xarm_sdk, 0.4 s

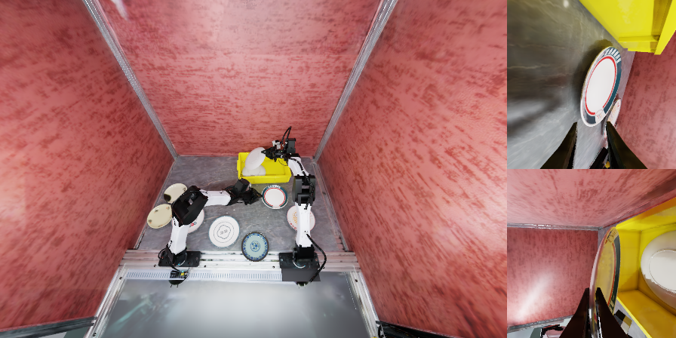R 586 -129 215, 28 94 -20, 3 -22 -98, 6. L 340 -103 56, 25 -75 -61, 19 -58 79, 35. Camera -129 -65 924, 63 0 -78, 1 -100 1
right.set_servo_cartesian([586.1, -129.1, 215.1, -101.6, -4.9, -15.9])
right.set_gripper_position(56)
left.set_servo_cartesian([339.5, -103.3, 56.3, 127.4, -0.2, 18.2])
left.set_gripper_position(330)

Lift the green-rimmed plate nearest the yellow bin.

right.set_servo_cartesian([586.5, -96.8, 158.9, -113.7, -8.1, -16.7])
right.set_gripper_position(0)
left.set_servo_cartesian([339.4, -103.2, 56.4, 127.4, -0.2, 18.2])
left.set_gripper_position(335)
